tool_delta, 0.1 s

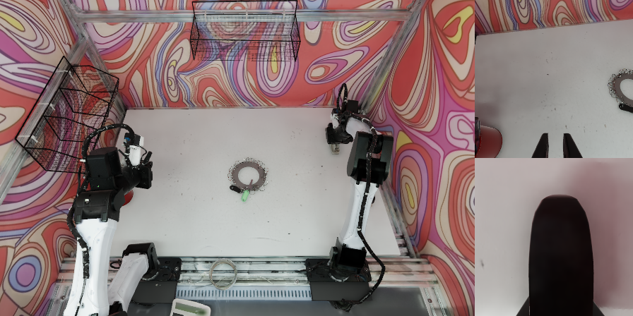R 398 923 716, 0 92 39, 100 -1 1, 34. L -284 661 430, 16 59 79, 98 -1 -18, 12. Camera 937, -2 83 56, 100 2 0

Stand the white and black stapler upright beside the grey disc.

R508501484500501500488 L500500500500500500499
